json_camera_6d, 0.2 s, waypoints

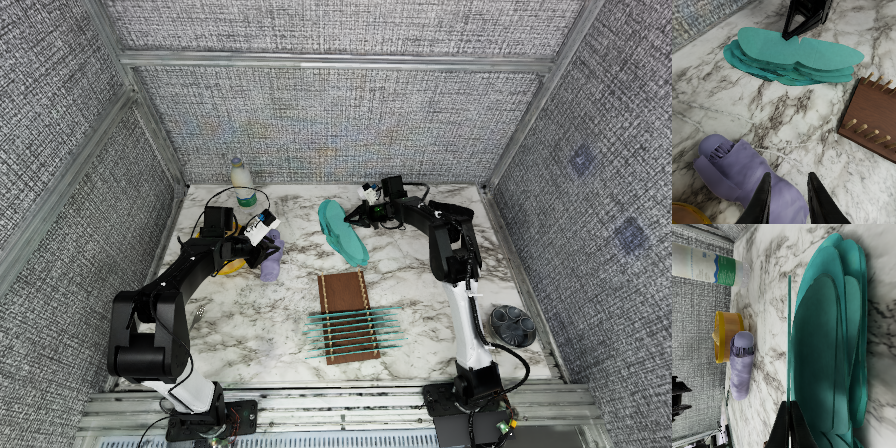R 39 -14 1071, -88 18 44, 47 38 79, 2. L -177 61 908, 61 1 79, 61 62 -48, 25. Camera 896, 3 -61 -79
{"right": {"position": [0.039, -0.014, 1.071], "rotation": [0.025, -0.906, 0.423, 0.470, 0.385, 0.794], "gripper": 0.002}, "left": {"position": [-0.177, 0.061, 0.908], "rotation": [0.502, -0.782, -0.370, 0.615, 0.623, -0.483], "gripper": 0.025}}

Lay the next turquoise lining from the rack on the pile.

{"right": {"position": [0.036, -0.020, 1.074], "rotation": [0.030, -0.919, 0.392, 0.463, 0.361, 0.810], "gripper": 0.000}, "left": {"position": [-0.177, 0.062, 0.908], "rotation": [0.502, -0.782, -0.369, 0.616, 0.623, -0.482], "gripper": 0.026}}
